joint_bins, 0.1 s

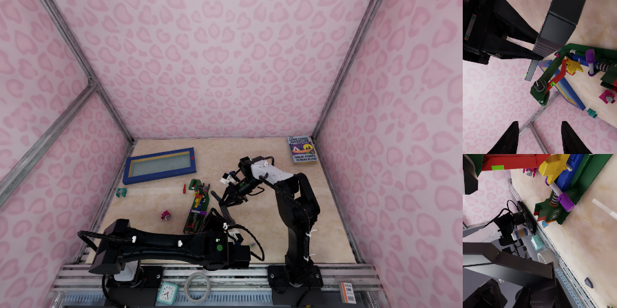R joints 24 111 79 -67 -61 -2, 240 -34 135, -44 77 -47, 9 -48 -87, 20. L joints -88 104 86 -84 -62 20, 161 7 210, 87 15 -46, -47 51 -72, 45. Camera -114 -80 884, 64 1 -77, 0 -100 -2

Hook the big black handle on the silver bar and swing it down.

128 128 128 128 127 128 0 128 137 132 131 128 135 122
